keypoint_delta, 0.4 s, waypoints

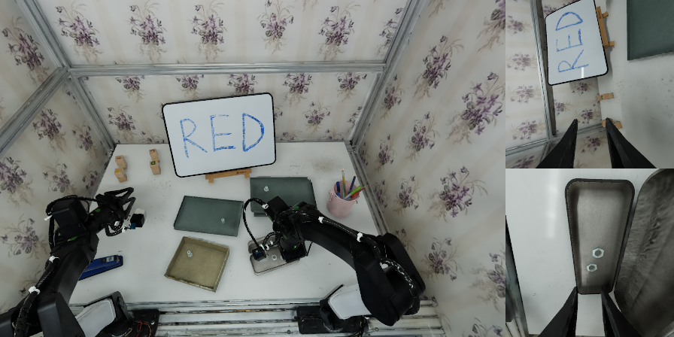R 113 808 333, 0 100 5, -32 -4 95, 28. L -385 672 463, 39 27 88, -9 96 -26, 34. Camera 863, 0 76 65, 100 0 0

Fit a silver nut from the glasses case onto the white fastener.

R494518505490503505487497513 L500500500500505498500496501
